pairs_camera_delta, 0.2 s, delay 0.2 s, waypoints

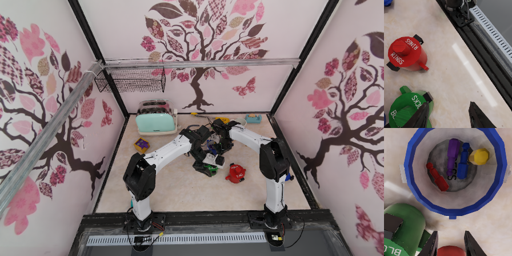R 173 146 929, -2 60 80, 84 -42 33, 34. L 94 206 757, 55 75 37, -50 65 -57, 48. Camera 879, -1 -65 -76

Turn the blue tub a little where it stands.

R: position x=-4 y=+18 z=+34 rotation rx=+0.9 ry=-0.3 rz=+0.6 grip=+1 | L: position x=+0 y=+0 z=+0 rotation rx=-0.3 ry=-0.2 rz=+0.5 grip=+1
